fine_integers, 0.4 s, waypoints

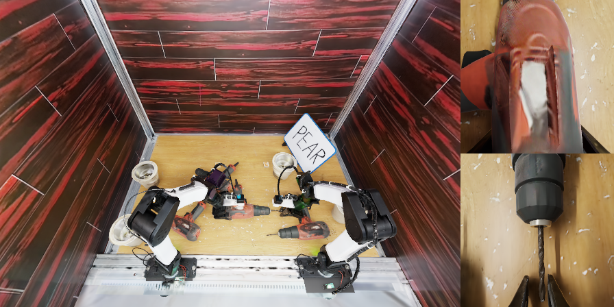R 223 -175 17, -6 57 -82, 100 -1 -9, 19. L 226 72 36, -8 -50 -86, -100 5 6, 69. Camera -134 62 897, 63 0 -78, 0 -100 -1
22272,-17466,1652,-18877,-18115,-4961,1939,22567,7177,3555,18710,-19272,4401,6872

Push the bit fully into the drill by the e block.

22625,-17277,1889,-18848,-18121,-5137,1964,22572,7175,3553,18706,-19277,4399,2785
